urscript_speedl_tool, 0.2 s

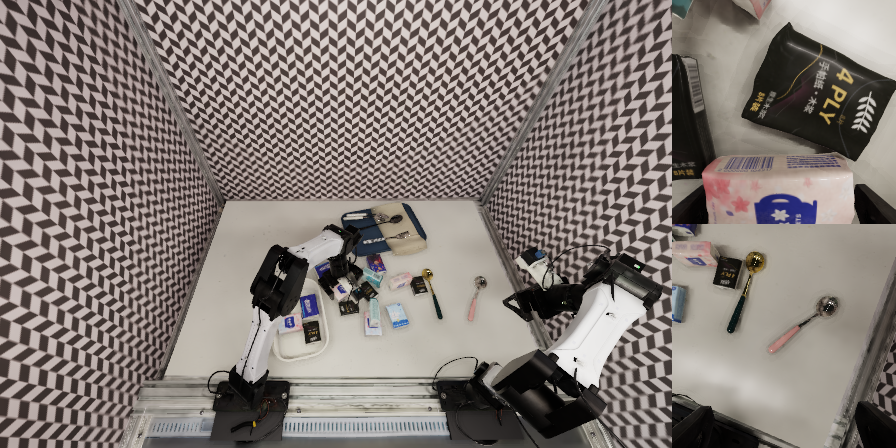R 463 652 298, -20 88 44, 92 2 38, 89. L 16 863 420, 11 97 -21, -83 -2 -56, 87. Camera 885, -1 77 63, 100 1 0

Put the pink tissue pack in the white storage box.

speedl(in_tool([0.000, 0.000, 0.000, 0.00, 0.00, 0.00]), a=5) # right
rq_move(0) # right
speedl(in_tool([-0.001, -0.001, -0.004, 0.00, 0.00, 0.00]), a=5) # left
rq_move(98) # left
